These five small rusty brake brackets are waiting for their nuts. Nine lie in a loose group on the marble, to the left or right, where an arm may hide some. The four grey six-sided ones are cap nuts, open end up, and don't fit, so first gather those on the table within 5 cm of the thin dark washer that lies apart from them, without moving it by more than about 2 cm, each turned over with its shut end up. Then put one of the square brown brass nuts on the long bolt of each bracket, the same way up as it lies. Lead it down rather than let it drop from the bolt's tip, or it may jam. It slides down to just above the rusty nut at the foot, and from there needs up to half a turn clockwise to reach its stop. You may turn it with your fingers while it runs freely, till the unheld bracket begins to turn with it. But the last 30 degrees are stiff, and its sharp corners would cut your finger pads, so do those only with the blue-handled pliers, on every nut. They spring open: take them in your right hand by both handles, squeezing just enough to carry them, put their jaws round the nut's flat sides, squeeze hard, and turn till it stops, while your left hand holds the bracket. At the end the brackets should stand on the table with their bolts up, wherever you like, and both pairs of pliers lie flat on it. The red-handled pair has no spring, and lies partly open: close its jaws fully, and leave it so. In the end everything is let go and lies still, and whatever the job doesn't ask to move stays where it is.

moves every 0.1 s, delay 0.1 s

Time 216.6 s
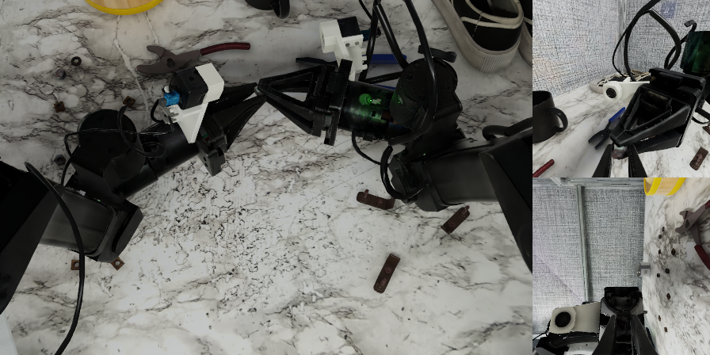C570 R501681348403500525500600500012 L501681346584501555555501416014

L499502501499499500493
L499502501
L499502501
R500499500500500500524
R500499500500500500524
R499499499500500500520
hold
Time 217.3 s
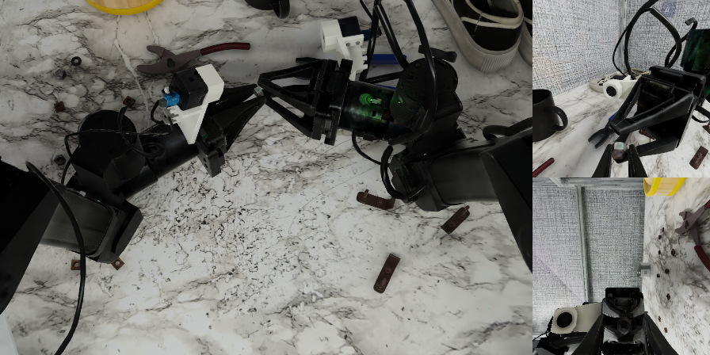C570 R501681348403500525500600500035 L501682346584501555555501416014

hold
hold
hold
hold
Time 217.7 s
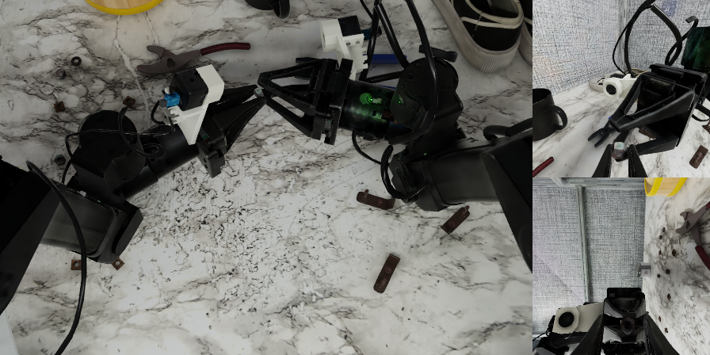C570 R501680348403500525500600500035 L501682346584501555555501416014

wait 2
L500498501
L495498497
L489499494499500500490
L475501494491495500490
L463499496485491500490
R492504497504502496500 L452498508473482499490
